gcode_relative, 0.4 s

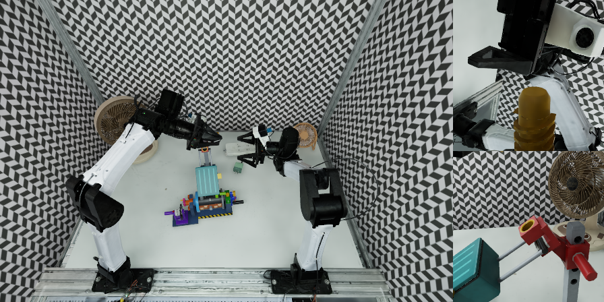R 409 -104 255, 4 100 0, 100 -4 0, 92. L 359 -19 353, 1 -90 -44, 22 -43 87, 21. Camera -114 -60 871, 64 1 -77, 1 -100 -1

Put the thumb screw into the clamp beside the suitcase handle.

T1 G91 G1 X0.3 Y0.0 Z0.2 A0.0 B0.0 C0.0 S92.6
T2 G91 G1 X8.1 Y18.3 Z3.2 A-2.8 B15.1 C5.1 S8.2
